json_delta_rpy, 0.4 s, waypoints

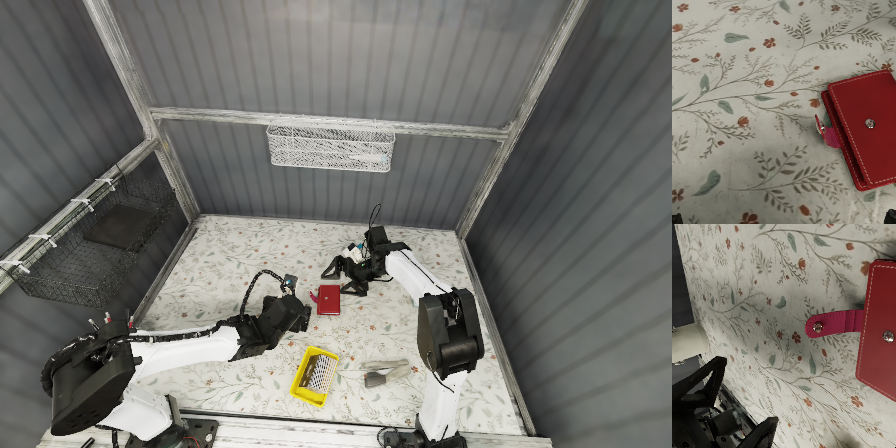R 369 -64 139, -2 78 -63, 0 -63 -78, 89. L 311 57 104, 78 -14 -61, -19 -98 -3, 89. Camera -78 -69 843, 70 1 -71, 5 -100 3

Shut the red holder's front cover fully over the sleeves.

{"right": {"position": {"x": -1.4, "y": 0.2, "z": -3.8}, "rotation": {"roll": -0.2, "pitch": 0.9, "yaw": 0.2}, "grip": 0.94}, "left": {"position": {"x": 3.2, "y": -4.9, "z": 5.0}, "rotation": {"roll": -1.6, "pitch": -1.3, "yaw": 0.1}, "grip": 0.94}}
